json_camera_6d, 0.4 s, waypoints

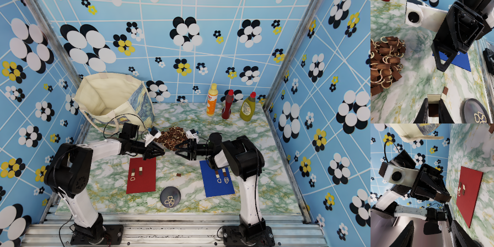R -35 126 877, -100 1 1, 1 65 76, 48. L -114 139 891, 89 24 37, 25 41 -88, 13. Camera 886, -1 -63 -77
{"right": {"position": [-0.035, 0.126, 0.877], "rotation": [-0.006, -0.764, 0.646, 0.012, 0.646, 0.764], "gripper": 0.048}, "left": {"position": [-0.114, 0.139, 0.891], "rotation": [0.367, -0.879, -0.303, 0.254, 0.408, -0.877], "gripper": 0.013}}

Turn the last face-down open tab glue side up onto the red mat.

{"right": {"position": [-0.035, 0.126, 0.877], "rotation": [-0.006, -0.764, 0.645, 0.011, 0.645, 0.764], "gripper": 0.047}, "left": {"position": [-0.168, 0.195, 0.900], "rotation": [0.314, -0.817, 0.484, 0.853, 0.019, -0.521], "gripper": 0.008}}
